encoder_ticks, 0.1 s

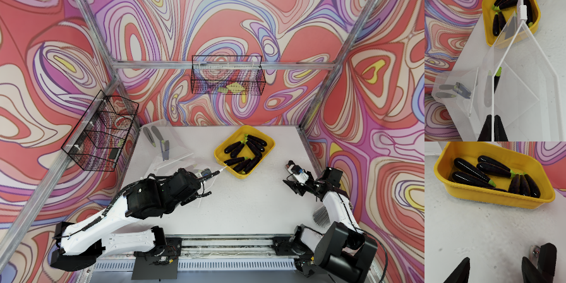R joints -29 61 32 -27 -50 -67, 270 -308 130, 69 49 -53, 69 -68 26, 57. L joints -68 54 73 -70 -34 10, 170 148 300, 71 -25 -66, -67 -51 -53, 1. Camera -137 73 892, 64 -1 -77, -1 -100 0
1717,2744,2410,1740,1481,1284,57,1276,2665,2876,1248,1659,2158,1

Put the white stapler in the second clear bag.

1651,2854,2498,1739,1520,1381,57,1276,2665,2876,1248,1659,2158,0
